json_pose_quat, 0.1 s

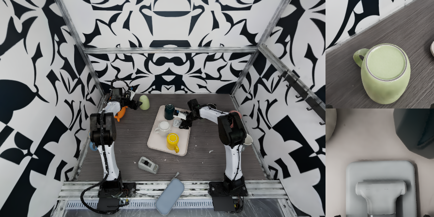R 424 -85 24, 14 48 -86, 97 -25 2, 74. L 565 246 121, 64 -53 -56, -65 -76 -1, 93. Camera -126 63 885, 63 -1 -78, -1 -100 1
{"right": {"position": [0.424, -0.085, 0.024], "rotation": [0.152, -0.761, -0.594, -0.212], "gripper": 0.074}, "left": {"position": [0.565, 0.246, 0.121], "rotation": [0.154, 0.829, -0.307, 0.441], "gripper": 0.093}}

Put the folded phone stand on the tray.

{"right": {"position": [0.421, -0.087, 0.027], "rotation": [0.150, -0.762, -0.594, -0.210], "gripper": 0.079}, "left": {"position": [0.577, 0.228, 0.098], "rotation": [0.143, 0.839, -0.283, 0.442], "gripper": 0.094}}
